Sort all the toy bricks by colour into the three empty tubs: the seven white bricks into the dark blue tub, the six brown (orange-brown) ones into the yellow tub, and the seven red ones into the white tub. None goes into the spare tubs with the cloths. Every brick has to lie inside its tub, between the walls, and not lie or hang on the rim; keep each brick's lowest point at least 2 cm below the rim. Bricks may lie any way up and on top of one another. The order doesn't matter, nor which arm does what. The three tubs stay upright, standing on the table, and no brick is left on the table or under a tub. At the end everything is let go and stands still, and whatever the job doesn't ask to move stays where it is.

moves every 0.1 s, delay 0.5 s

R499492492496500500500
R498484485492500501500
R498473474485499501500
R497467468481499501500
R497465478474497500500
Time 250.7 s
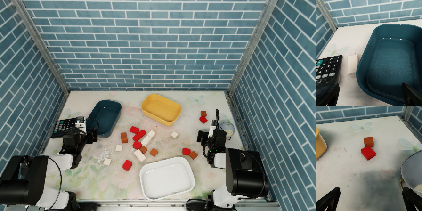C550 R565709381507551586600503491094 L400700381489543590599512507094

R497470486468496500500
R499484516466495499484
R501496539467494498484
R502520547461493499471
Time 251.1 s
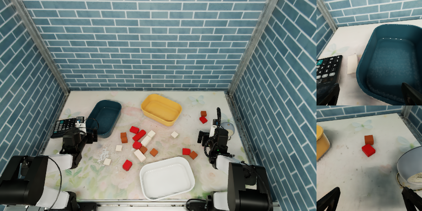C550 R564703377506556583600503491094 L400700381489543590599512507094

R501532545457493500479
R500532542460493501485
R500529539464494501500
R501528537474495501500
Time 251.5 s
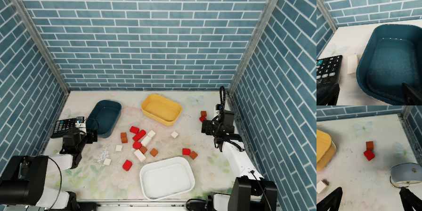C550 R565687382505571570600501493083 L400700381489543590599512507094

R501529537482496501500
R499542519488497500500
R498552508491498500500
R496541495493498500500
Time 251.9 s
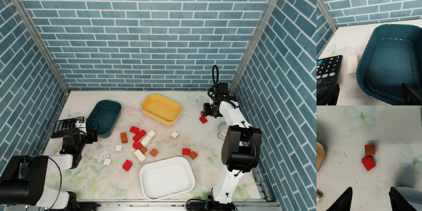C550 R567694405501591541600500498055 L400700381489543590599512507094

R497524500497498500500
R497511502
R497505503
R497505501
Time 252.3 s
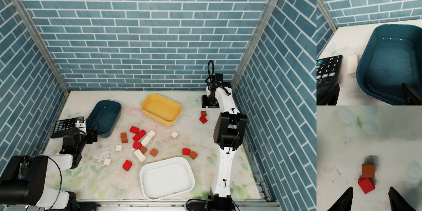C550 R569704419499596527600501500054 L400700381489543590599512507094

R497506500
R497506500
R498506499
R499504499
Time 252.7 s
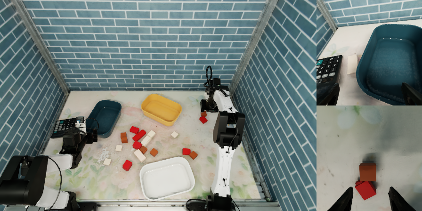C550 R569711418499597524600501500054 L400700381489543590599512507094

hold
hold
hold
R500506508501502500500 L506501493493498500500
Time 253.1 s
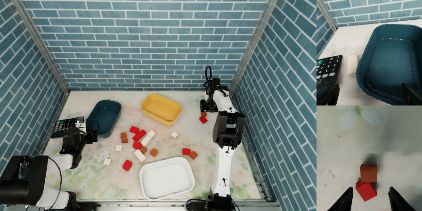C550 R568711418499597524600501501054 L400700381489543590599512507094

R499513516503503500500 L512503486486496499500
R499521517502503500500 L520503481479497499500
R499524514501502500500 L522502480476496499500
R500517510 L522513477470497499500
R501509508501502500500 L522525472465497499500
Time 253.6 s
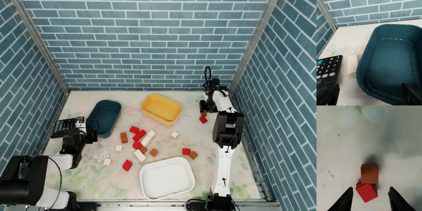C550 R568712418499597523600501502054 L400700381489544589599512507094

R501499508502503499500 L524523469463499498493
R501496507502503499500 L527518468463500497493
R501495505502502500500 L528510467463500496478
R501495504502502500500 L529506466463499496481
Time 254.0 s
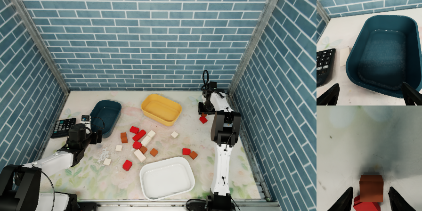C550 R567721420499598521600501502054 L408699378490558581599512504094

R501495504502502500500 L529506466461499497475
R501495504 L529506464460499497484
R501495503502502500462 L531505464461499497492
R501495503502502500462 L533504464461498497500
